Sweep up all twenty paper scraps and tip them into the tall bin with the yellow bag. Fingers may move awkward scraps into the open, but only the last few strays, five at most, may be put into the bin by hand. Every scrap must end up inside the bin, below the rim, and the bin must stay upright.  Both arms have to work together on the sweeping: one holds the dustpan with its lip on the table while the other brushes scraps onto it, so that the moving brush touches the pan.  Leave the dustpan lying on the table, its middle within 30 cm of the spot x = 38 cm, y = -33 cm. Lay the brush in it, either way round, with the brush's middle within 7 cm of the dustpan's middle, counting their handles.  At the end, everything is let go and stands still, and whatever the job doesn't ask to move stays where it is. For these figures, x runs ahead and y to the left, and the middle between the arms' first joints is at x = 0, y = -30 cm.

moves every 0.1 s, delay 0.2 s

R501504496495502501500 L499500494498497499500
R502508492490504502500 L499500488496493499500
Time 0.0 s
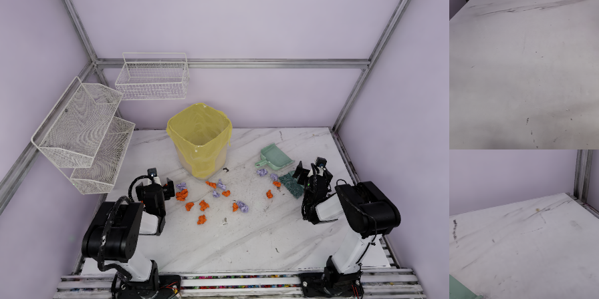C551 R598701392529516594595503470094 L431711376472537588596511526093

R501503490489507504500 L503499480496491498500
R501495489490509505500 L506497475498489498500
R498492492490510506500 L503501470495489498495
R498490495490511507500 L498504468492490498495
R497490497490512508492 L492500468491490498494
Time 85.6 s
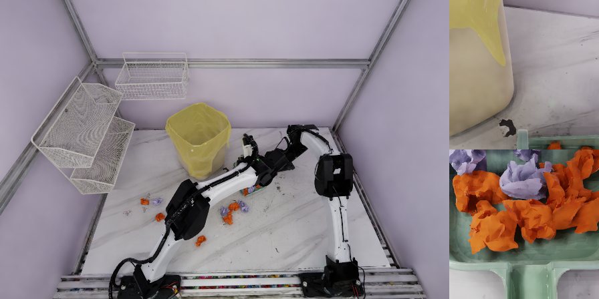C551 R556718394441579483468497595024 L521686389469552580595507531007

L521491507509498486494
L520492507509498486494
L520492507509498486494
L520492507509498486494
L520492507509498486494
L520492507509498486494
L520492507509498486494
L519492507509498486494
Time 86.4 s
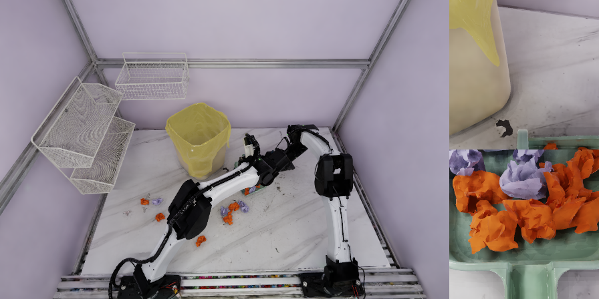C551 R556718394441579483468497595024 L521687389469552580595508531007

L519492507509498486494
L519492507509498486494
L519492507509498486494
L519492507508498486494
L519492507508498485494
L519491507508498485494
L518491507508498485494
L518492508508498485494
R500500500 L500500500500500500494
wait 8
L499496497
L498492494501499498494
L499491491502499497494
L500490488503499496494
L505490490503500494494
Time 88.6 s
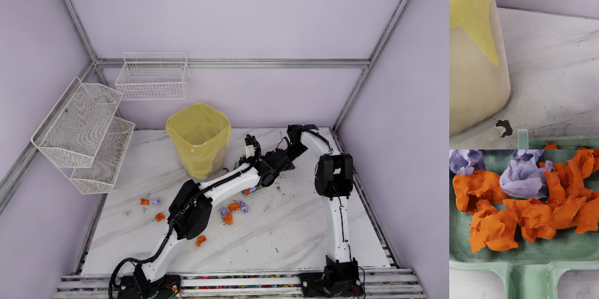C551 R557718395441579483468497595024 L522687389469551580595509531007

L511490494502500494494
L516490497502500493494
L520490499503501491494
L521490500504501490494
R498500501 L522490500505501487494
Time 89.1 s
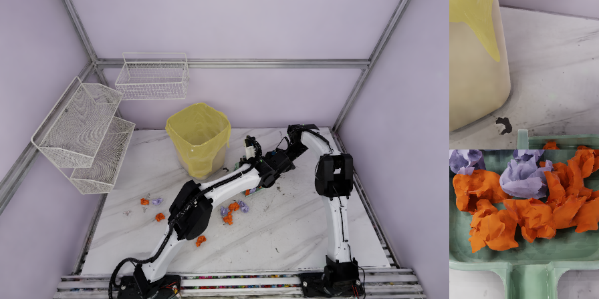C551 R557718394442579483467497594024 L522687388468551580594507532007

R498500501 L522491500505501487494
R498500501 L522492500505501487494
R497500501 L521492500505501487494
R498501501 L521492500505501487494
L516480498505501488494
L512469497505501488494
L501461493505501488494
L490452489505501487494
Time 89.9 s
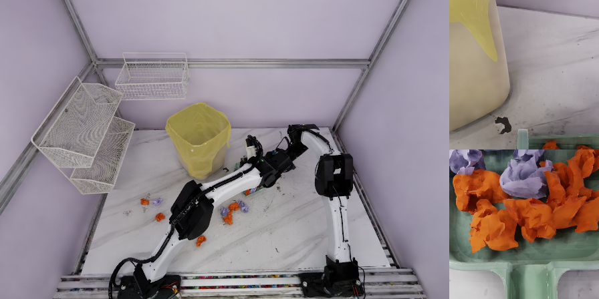C551 R557718394442580482467497595024 L523687388468551580594508532007

L486450489506501488494
L476452485504498491494
L467454485503495496494
L456455480501492499494
L448457475499491502494
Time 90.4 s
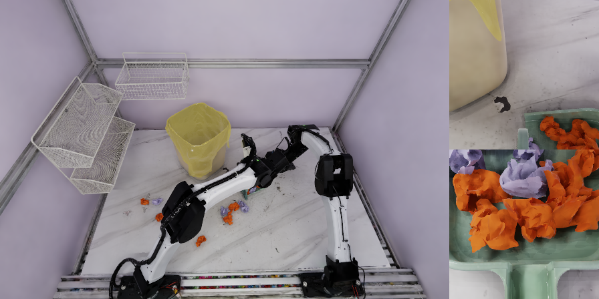C551 R557718395441579482468497595024 L521686383476561576596503528007

L454457481502491503494
R498489497499502505490 L451456482503491504494
R495478494497504511490 L448456483503490505494
R494465487496506516490 L443453483503490505494
R494454479494507518490 L442450485504490506494
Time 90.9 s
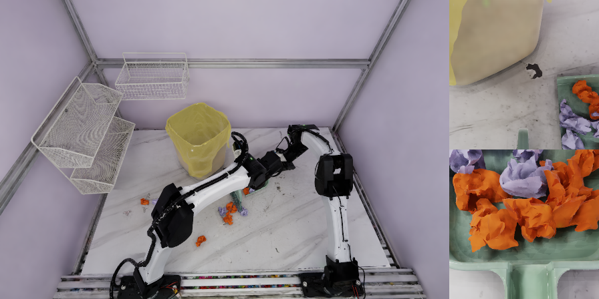C551 R556718395440578483468496595024 L513685373473571565595508530008

R498453480495507516490 L450452491507492505494
R496443480498508515490 L452455493508493506494
R494439476498509515490 L451457494508493507494
R494445475497508514490 L454457497509494507494
R492444478498509514490 L452456498510494507494
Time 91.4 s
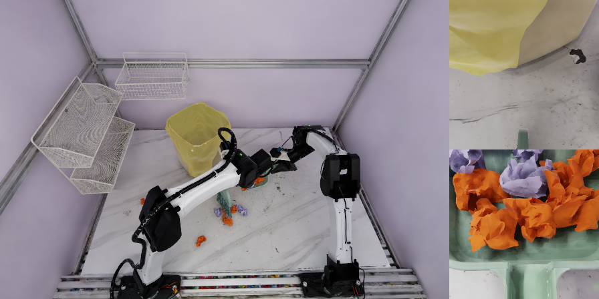C551 R555711391429568484475496597024 L502681366468576557593512535008

R492446479498510514490 L451456498510494508494
R493452479497510513490 L453457498510495508494
R490448480498511513490 L450457499511495509494
R488446481498512513490 L447458498511496510494
R488451483498511512490 L449459499511496510494
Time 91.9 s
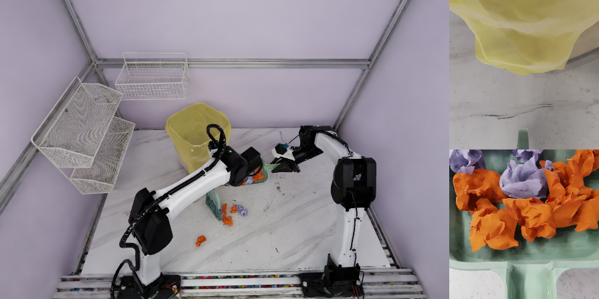C551 R552694382419557489485497599024 L491678363462577551590518539008

R485450484499511512490 L445459500512497511494
R482452485500511512490 L441460500512498512494
R483460486499509510490 L445461502512498512494
R482460488500508509490 L445460505514498512494
R483463491501507509490 L443462506515499513494
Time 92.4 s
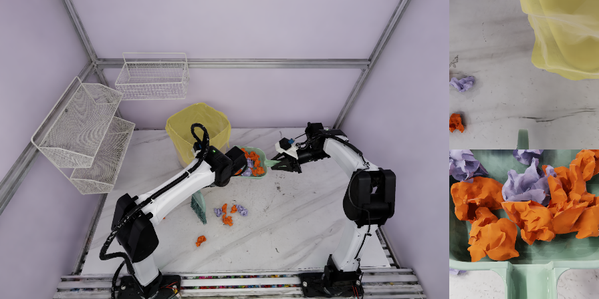C551 R549681376413550500500498600024 L477676359457577547588524542008

R484467490500507509490 L441464505515499514494
R483467491501506508490 L439463506516499515494
R484467493502506508490 L439464507517499515494
R484468494503506507490 L440466506517499515494
R485469495503507506490 L439467506517499516494
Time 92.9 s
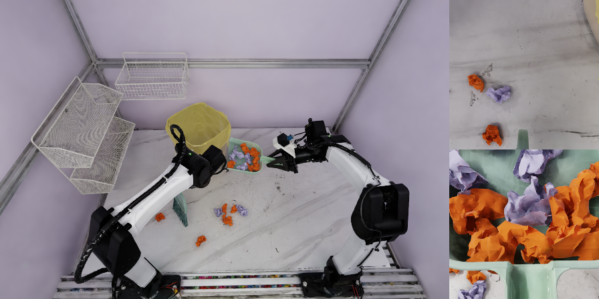C551 R543672374411545508509501600024 L461676358453576546586528542008

R484469496503508506490 L439467506517499516494
R485470498503509505490 L439468505516499517494
R482469501504511504490 L439470503516497517494
R480467504504513503490 L441472501515497517494
R479466505505514503490 L442474500514496516494
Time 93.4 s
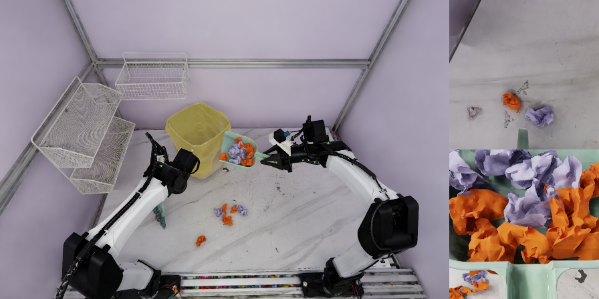C551 R536664371409539514516503599024 L443679356450572548585532542008

R474465507505516503490 L445476495512493515494
R471464509504517503490 L449478492511491514494
R477468509504515502490 L460477493510491513494
R477463514506515503490 L471473496510493511494
R475454519510516503490 L480468499511494510494
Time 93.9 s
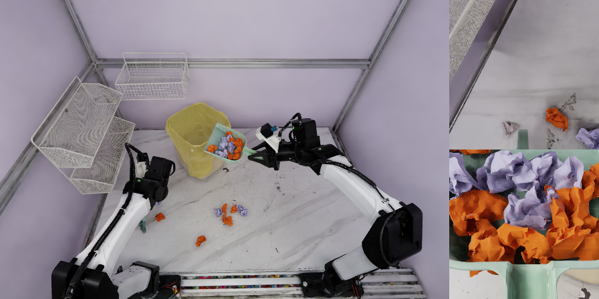C551 R524658371411540523528507596024 L426683353444568547582537544008

R474452522511515504490 L482467500512494510494
R468457522510513503490 L482467498512494510494
R467463524507514501490 L482467498512493510494
R472467523506513501490 L482468497512493510494
R472468521506513501490 L482471497510493510494
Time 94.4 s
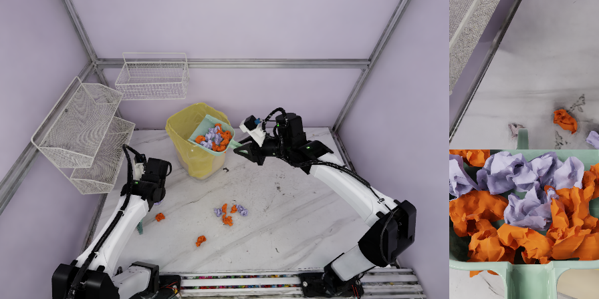C551 R512650374415542533539506592024 L425684353443567547582538544008

R472468522505513500490 L483477497507493510494
R478469520505511501490 L485484497504493509494
R475470520505510501490 L489489498502495507494
R478472519505510501490 L491491498502496506494
R482472518506509502490 L494493499501497504493
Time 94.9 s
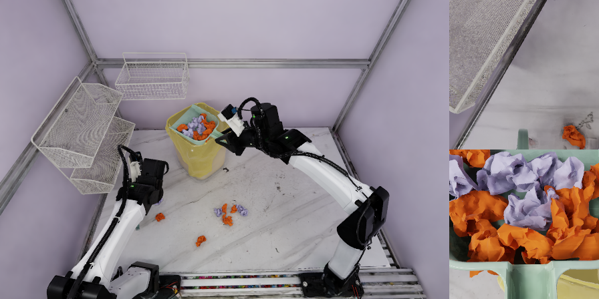C551 R498646379420545540546505588024 L422678353439561551579537549008

R483474515506508502490 L496495499501498502494
R487474514506508503490 L498497500
R486471516507508504490
R490472513507507504490
R491473511507506505490
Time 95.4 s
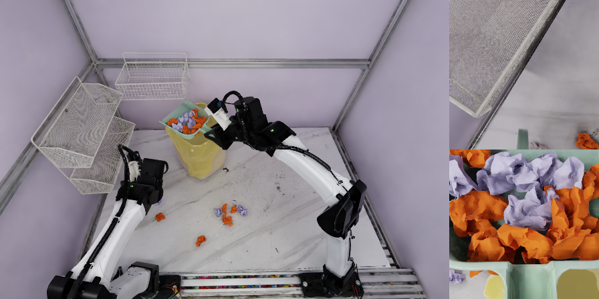C551 R489644384423548543551504586024 L420677353435557550575540552008

R493474509507505505490
R493473509508504506490
R493472508508504506490
R492471508509504506490
R492470508509504507490
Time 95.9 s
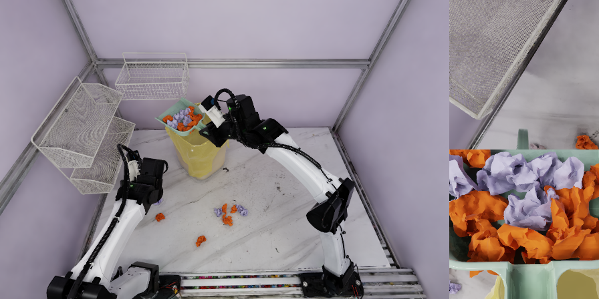C551 R485644386425548545554504584024 L420676353435557550575540553008

R494471507509504507490
R497471507508504507490
R498470507509504507490
R499470507509503507490
R499470506509503506490
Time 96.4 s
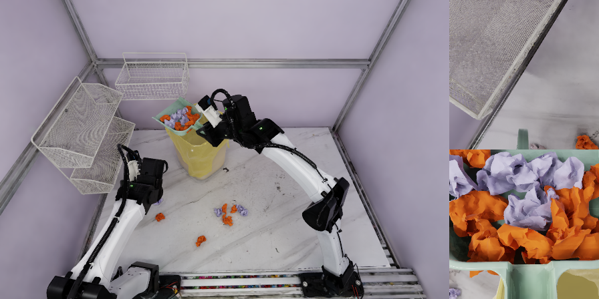C551 R482644387425548546554504584024 L420676353435557550575540553008

R499470506509503506490
R499471505508503506490
R498477504507502506490
R499484503505501504490
R500488501503500503490
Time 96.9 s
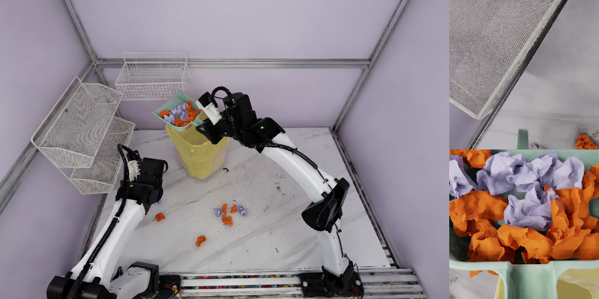C551 R482640388425544550556502583024 L420676353435557550575540552008

R501493500
R501495499
R501495499
R501496499
R502497499
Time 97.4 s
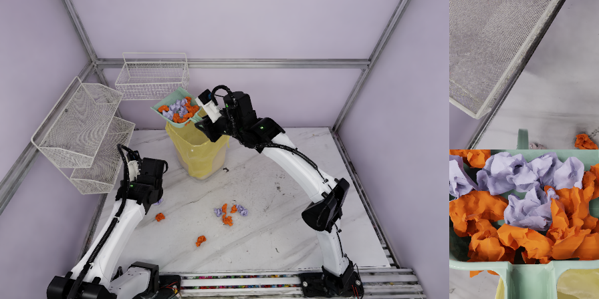C551 R482638389425541552557501582024 L420676353435558550576540552008

R501497498
R501499499
R501499498
R502498499
R501499499
R501499499
R501499499
R501499499
hold
R501499498
hold
R501499499482509512490
R501499499464518525490
R501499499449526535490
R501499499441530541490
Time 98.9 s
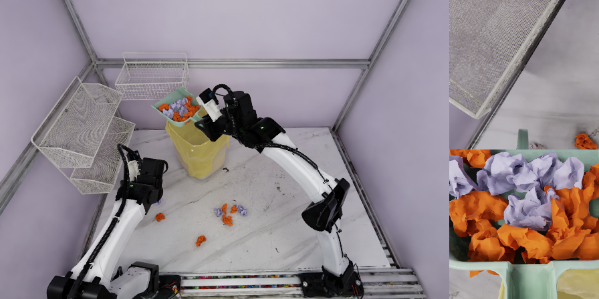C551 R482637389424540552560509580024 L420676353435558550576540552008

R501499499441530541490
R501499499442529540490
R501500499443528539490
R501500500444528539490
R500500499445527538490
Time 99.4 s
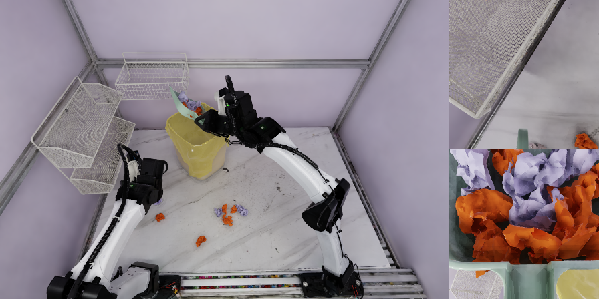C551 R482637389424540552559576527024 L420676353435558550576540552008

R500500499445527538490
R500500499452524534490
R500500500458521529490
R500500500472514519490
R500502501483509511490
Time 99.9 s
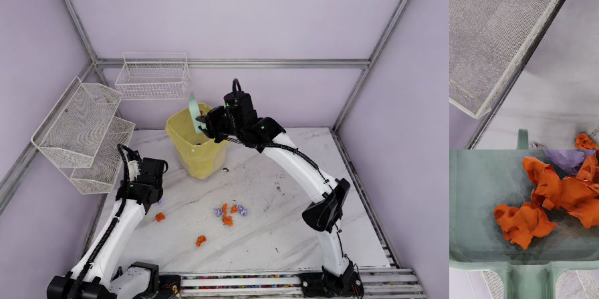C551 R482637389424540552517589457024 L420676353435558550576540552008

R500502501492504505490
R500504501496502502490
R500504501
R499504500
R499504500
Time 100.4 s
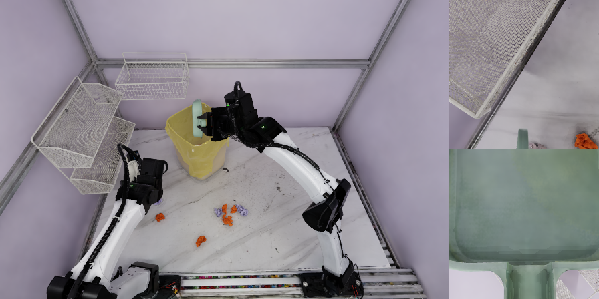C551 R482636389424539552500580440024 L420676353435558550576540552008

R500504501
R500504501
R500503501
R499504500
R500503501
R500503501
hold
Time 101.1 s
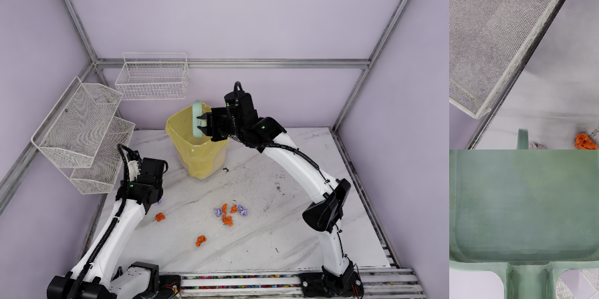C551 R482637389424539552500580440024 L420676353435558550576540552008

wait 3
R500500500518491487490 L496497492501499502493
R500500500536482475490 L493494485502499503494
R500500500551475465490 L489495481506501505494
R500500500558471459490 L486499480508503507494
R500500500559471459490 L486511484508504508493
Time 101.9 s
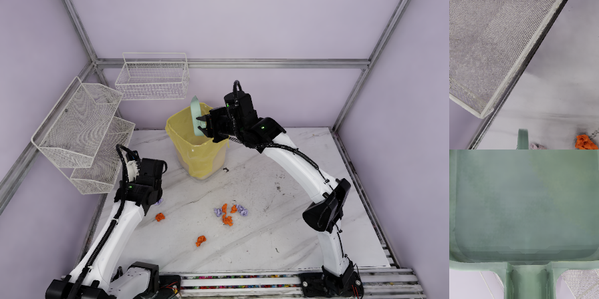C551 R482637389424539552511586450024 L420675352435557551576539553008

R501499501559471459490 L488516491509505507493
R501499501557472460490 L491522496506504506493
R501499501556472461490 L494523498504503504494
R500499500550475465490 L499514503503503502494
R500499500545478469490 L501507504503503501494
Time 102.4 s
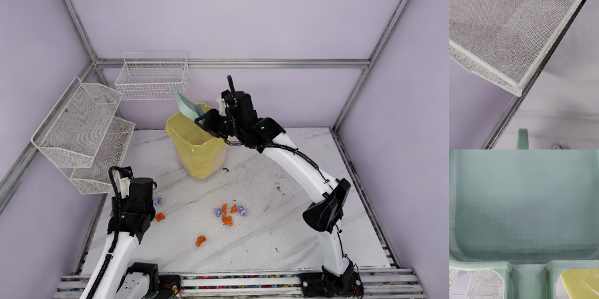C551 R482637389424540552560574531024 L414681343432548556574541554008

R508497493530482478490 L502500505504502500494
R517495486517486486490 L501501504503502499494
R525494474509488492490 L501503502
R530493467505488495490 L502503502
R525493473503491498490 L502503502
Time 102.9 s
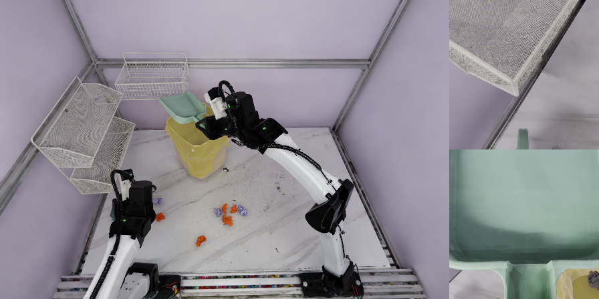C551 R484637386424541550563532570024 L413683344433546557574541553008

R519496473503490499490 L502502501
R515505471501489498490 L501501501
R515514468499488496490
R515514466500488496490
R515515464500487496490
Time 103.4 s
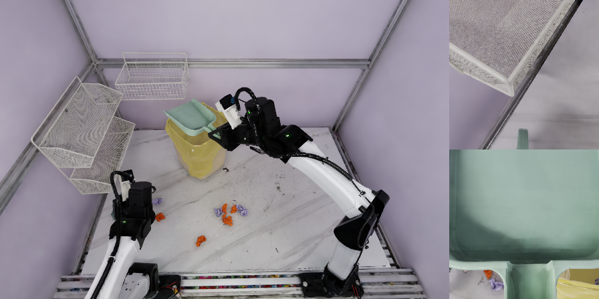C551 R494635373420543542556525579024 L414683344434546559575540553008

R514515465500488497490
R511518465501487496490
R510523465501486495490
R507524469500486495490
R505528470500486494490
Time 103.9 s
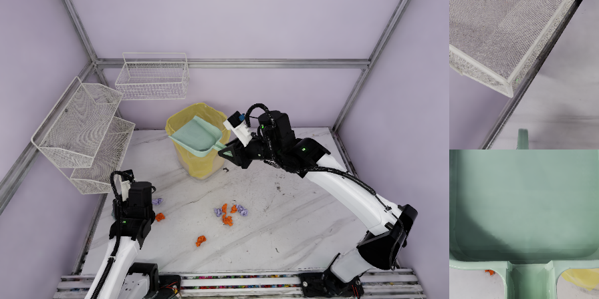C551 R502640359418547532545520587024 L414683344434546559575540553008

R505533469500485493490
R503531473499487493490
R503534475500486492490
R503538476500486491490
R503536480499488492490
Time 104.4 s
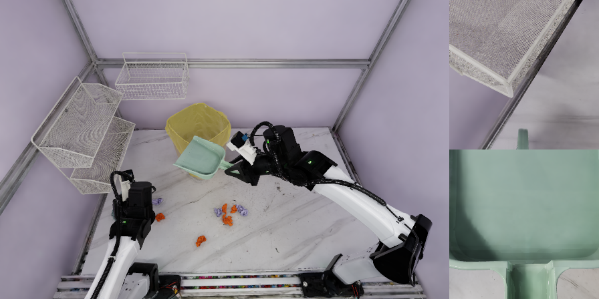C551 R506649349417552523534512593024 L414683344434546559575540553008

R502540483499489491490
R501543485499489491490
R500539487498490492490
R499542492499491491490
R497544497499491491490
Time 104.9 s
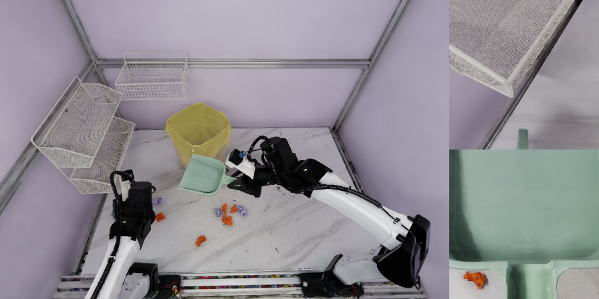C551 R508662344421559516523505597024 L414683344434546559575540553008

R497546498498492491490
R495554503497494489490
R494557507496495488490
R494552508496496489490
R493554510496497488490
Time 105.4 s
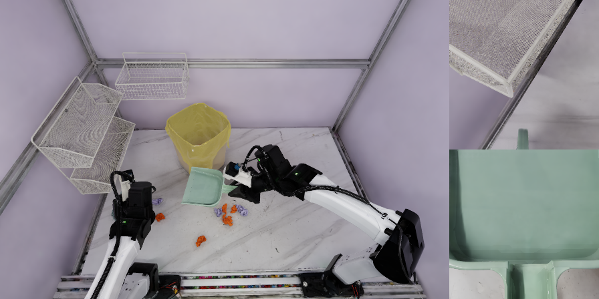C551 R508674344425565512514499599024 L414683344434546559575540553008

R493555511496498488490
R493550510496499489490
R490550511495500489490
R487549512495500489490
R487541510495500490490
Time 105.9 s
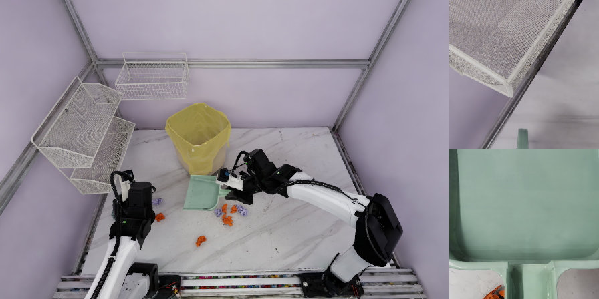C551 R506690349433573510511497599024 L414683344434546559575540553008

R481536513496500491490
R475531516497500493490
R478524513497500494490
R477527511495499493490
R476528508494499492490
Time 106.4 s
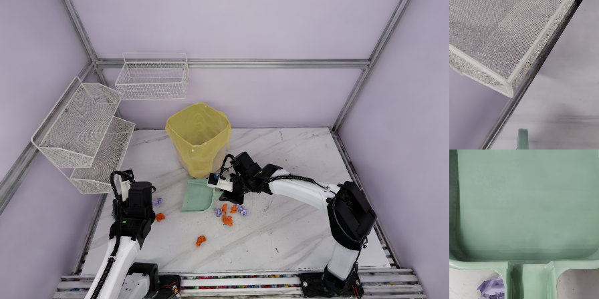C551 R499702355439579509510496599024 L414683344434546559575540553008

R480524505494499493490
R482525501493499493490 L498502507502500501493
R485523498493499493490 L497503514503501500494
R486520500494499494490 L497502515504501500493
R493525497494500495490 L497502515505501500494
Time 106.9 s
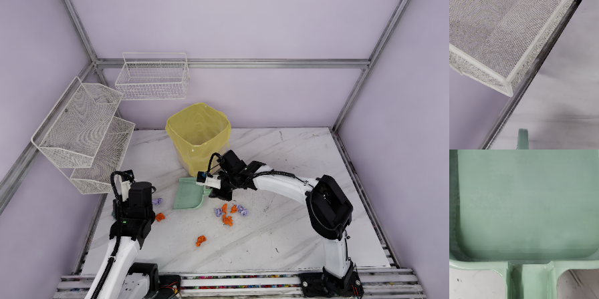C551 R491706360441580509508494600024 L414684344434546559575540553008

R499530495493500495490 L498502513505501500494
R500533496494501496490 L497502510505500500494
R501533496494501496490 L498499509504500500493
R503533493493501495490 L499500507504500500494
R505533492492501494490 L500501506503501500494
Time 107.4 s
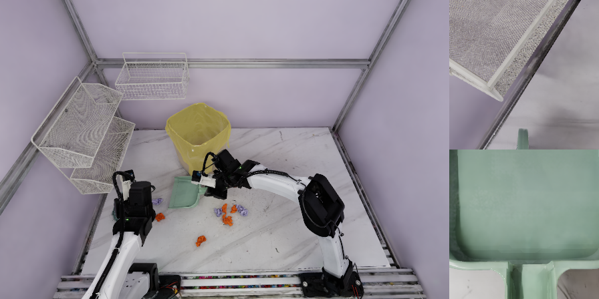C551 R486707362440579510507493599024 L412688347433546558574541553008

R506534491491501493490 L500503504
R507536490491501493490 L500504503501501500493
R507537490491501493490 L500504503
R507535490491501493490 L500504502
R506532491491501493490 L500504502
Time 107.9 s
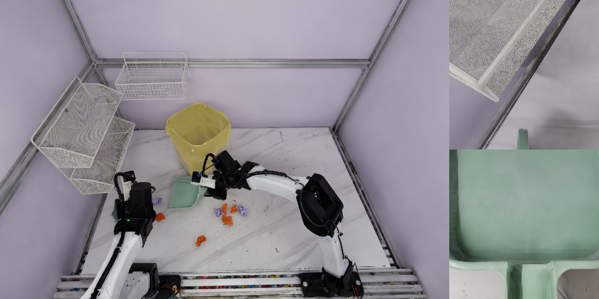C551 R486709362440579510507492599024 L412690348433545559574541553008

R506529491492501493490 L501504502
R506528491492501494490 L501504502
R506528491492501494490 L501504502
R506528491492501494490 L501504502
R506525491492501494490 L501504501
